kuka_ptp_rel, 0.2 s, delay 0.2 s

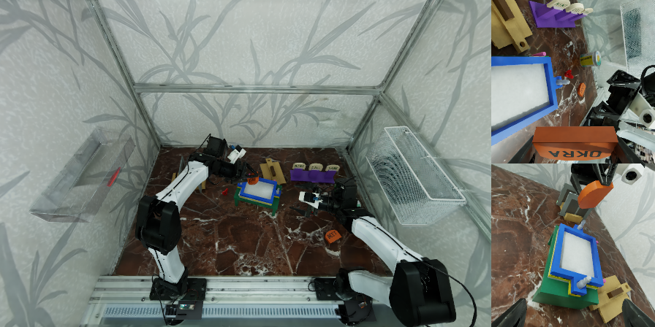R joints 5 68 36 -1 -54 -57, 288 -139 192, 41 86 -32, 85 -24 46, 83. L joints -18 102 88 -41 51 -23, 358 38 232, 6 -86 -51, -27 -51 82, 63. Camera -115 62 886, 64 -1 -77, 0 -100 1

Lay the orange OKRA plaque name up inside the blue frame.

R: PTP_REL {A1 -3.00, A2 -2.23, A3 1.39, A4 -11.55, A5 9.26, A6 3.23}
R: GRIP(84.5)
L: PTP_REL {A1 -2.38, A2 4.59, A3 7.46, A4 -8.39, A5 -8.90, A6 -16.38}
L: GRIP(22.8)
